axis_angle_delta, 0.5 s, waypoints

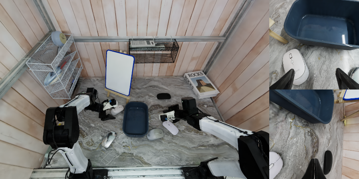R 334 -143 102, 51 58 -64, 72 12 69, 0. L 345 194 83, 6 -72 -69, -100 -8 0, 74. Camera -48 62 800, 63 -1 -77, -2 -100 0

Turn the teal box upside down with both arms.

right position: -3.4 7.3 -0.2; rotation: -0.25 -0.22 0.94 29.5
left position: -2.7 -4.3 1.7; rotation: -0.79 0.01 -0.61 16.1; gripper: 7.4
